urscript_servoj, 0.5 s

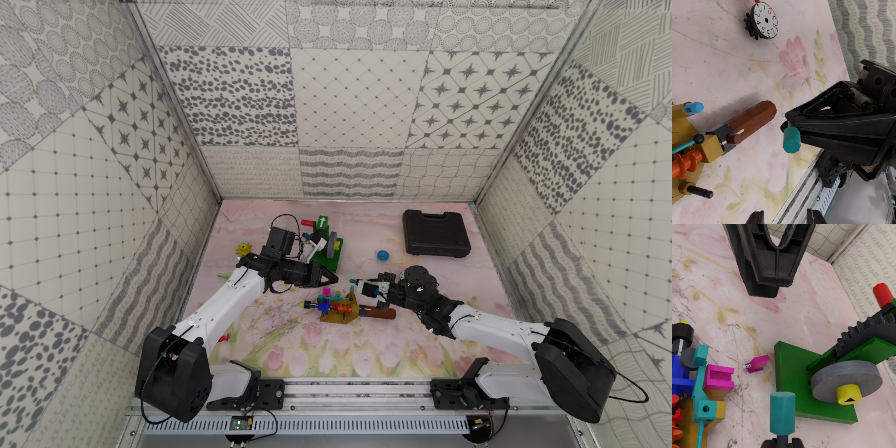R joints 42 74 31 23 -18 -42, 254 -9 169, 46 82 -33, 81 -24 54, 4. L joints -21 75 56 -35 50 -19, 246 77 206, 8 -85 -52, -36 -51 78, 22. Camera -116 76 888, 64 -1 -77, 0 -100 2
servoj([0.7357, 1.2952, 0.5343, 0.4090, -0.3088, -0.7310]) # right
rq_move(245) # right
servoj([-0.3631, 1.3079, 0.9750, -0.6110, 0.8662, -0.3261]) # left
rq_move(191) # left

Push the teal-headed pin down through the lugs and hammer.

servoj([0.7345, 1.2981, 0.5343, 0.4204, -0.3064, -0.7228]) # right
rq_move(255) # right
servoj([-0.3635, 1.2981, 0.9660, -0.5878, 0.8786, -0.3233]) # left
